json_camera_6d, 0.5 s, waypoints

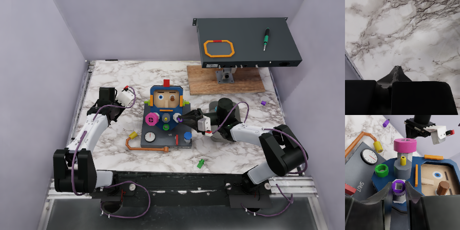R 43 22 885, -99 12 -2, -11 -95 -30, 19. L -280 -14 976, 2 -16 99, 76 64 9, 0. Camera 956, 1 -49 -87
{"right": {"position": [0.043, 0.022, 0.885], "rotation": [0.051, 0.300, -0.952, -0.106, -0.947, -0.304], "gripper": 0.019}, "left": {"position": [-0.280, -0.014, 0.976], "rotation": [0.649, -0.749, -0.135, 0.760, 0.644, 0.085], "gripper": 0.000}}

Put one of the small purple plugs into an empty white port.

{"right": {"position": [0.042, 0.022, 0.891], "rotation": [0.046, 0.299, -0.953, -0.104, -0.948, -0.302], "gripper": 0.005}, "left": {"position": [-0.280, -0.013, 0.976], "rotation": [0.649, -0.749, -0.135, 0.760, 0.644, 0.085], "gripper": 0.000}}
